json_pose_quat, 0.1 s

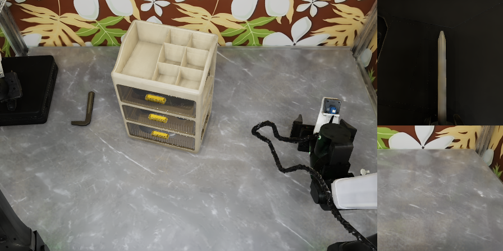R 359 -328 103, 92 -25 -29, -23 -97 10, 95. L 481 498 84, 62 12 -77, 26 -96 6, 17. Camera -125 4 779, 57 0 -82, 0 -100 0
{"right": {"position": [0.359, -0.328, 0.103], "rotation": [0.107, 0.801, -0.064, 0.585], "gripper": 0.095}, "left": {"position": [0.481, 0.498, 0.084], "rotation": [0.018, -0.932, -0.135, -0.335], "gripper": 0.017}}

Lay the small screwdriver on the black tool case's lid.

{"left": {"position": [0.491, 0.503, 0.078], "rotation": [0.007, -0.930, -0.121, -0.347], "gripper": 0.012}}
